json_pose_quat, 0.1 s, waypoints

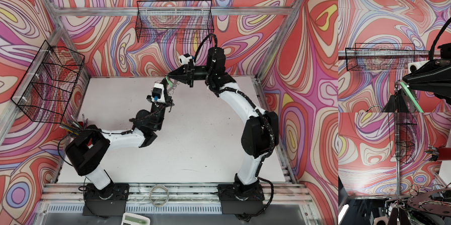R 374 6 388, -5 100 -2, -3 -3 -100, 2. L 354 35 366, 88 -21 42, -21 -98 -3, 2. Camera -184 -1 937, 56 2 -83, 1 -100 -2
{"right": {"position": [0.374, 0.006, 0.388], "rotation": [0.698, -0.715, -0.007, 0.031], "gripper": 0.002}, "left": {"position": [0.354, 0.035, 0.366], "rotation": [0.082, 0.533, -0.072, 0.839], "gripper": 0.002}}

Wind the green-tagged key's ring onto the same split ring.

{"right": {"position": [0.370, 0.004, 0.406], "rotation": [0.703, -0.711, -0.003, 0.018], "gripper": 0.000}, "left": {"position": [0.352, 0.034, 0.378], "rotation": [0.086, 0.516, -0.064, 0.850], "gripper": 0.000}}
